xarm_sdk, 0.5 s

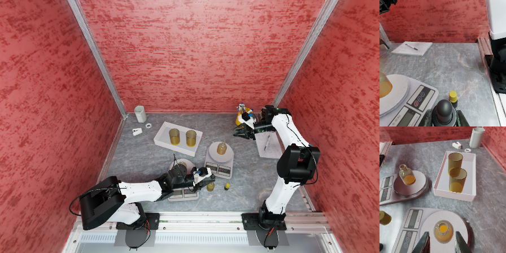R 368 -185 238, 9 88 -46, 99 -11 0, 25. L 154 -48 159, 20 -96 -22, -98 -18 -9, 22. Camera -129 55 872, 65 0 -76, 0 -100 0
right.set_servo_cartesian([368.3, -185.2, 238.2, -179.6, -62.4, 83.5])
right.set_gripper_position(235)
left.set_servo_cartesian([154.2, -48.4, 159.0, -157.8, -76.3, -101.2])
left.set_gripper_position(211)

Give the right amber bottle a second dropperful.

right.set_servo_cartesian([368.4, -185.3, 238.1, -179.6, -62.4, 83.5])
left.set_servo_cartesian([154.2, -45.5, 144.6, -162.0, -76.6, -95.9])
left.set_gripper_position(85)
